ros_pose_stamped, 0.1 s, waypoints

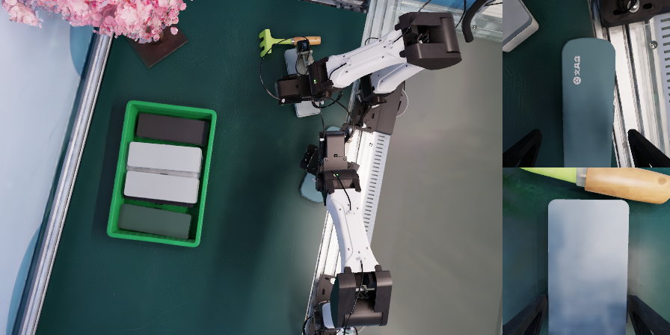R 190 -307 21, 16 -39 -91, -92 -39 0, 85. L 83 -90 72, -5 -32 -94, -98 19 -1, 90. Camera 250 88 1191, 3 -10 -99, -98 -22 0
right_pose: {position: {x: 0.1905, y: -0.3067, z: 0.0207}, orientation: {x: 0.816, y: -0.537, z: 0.179, w: 0.120}}
right_gripper: {position: 0.0855}
left_pose: {position: {x: 0.0830, y: -0.0899, z: 0.0719}, orientation: {x: 0.627, y: -0.761, z: 0.110, w: 0.125}}
left_gripper: {position: 0.0895}

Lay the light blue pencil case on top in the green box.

right_pose: {position: {x: 0.1906, y: -0.3061, z: 0.0203}, orientation: {x: 0.815, y: -0.538, z: 0.179, w: 0.119}}
right_gripper: {position: 0.0858}
left_pose: {position: {x: 0.0792, y: -0.0910, z: 0.0715}, orientation: {x: 0.624, y: -0.763, z: 0.106, w: 0.131}}
left_gripper: {position: 0.0898}
